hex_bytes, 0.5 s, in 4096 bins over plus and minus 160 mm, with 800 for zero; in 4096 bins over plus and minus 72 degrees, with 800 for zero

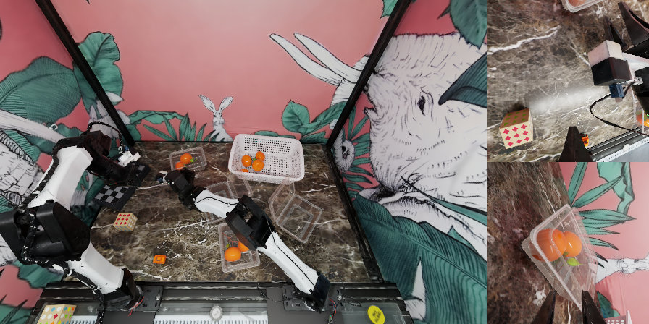R -261 708 519, -29 38 88, 31 -83 46, 26. L -391 611 392, 33 93 15, 95 -32 -6, 0. Camera 798, 1 77 64, 100 -1 0

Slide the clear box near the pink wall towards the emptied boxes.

7F276691C7BA82761BB99800800800800800800FFF
